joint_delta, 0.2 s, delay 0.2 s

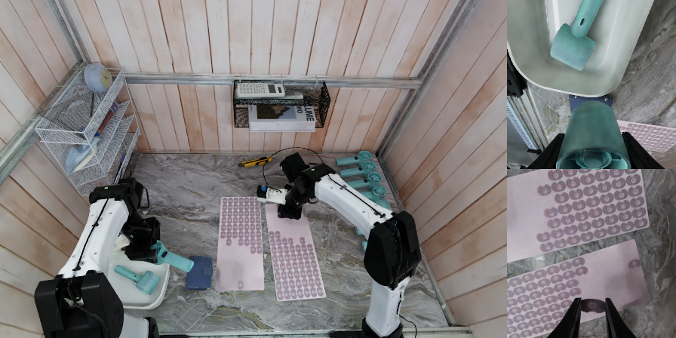R joints 28 112 96 -59 -11 -48, 365 -76 130, 12 29 -95, 97 -23 5, 28. L joints 8 85 72 -84 10 -87, 224 305 155, -9 -19 -98, 99 8 -11, 54. Camera -93 48 896, 64 -3 -76, -2 -100 3

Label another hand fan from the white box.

R528390453525478590497 L415590546487623433459
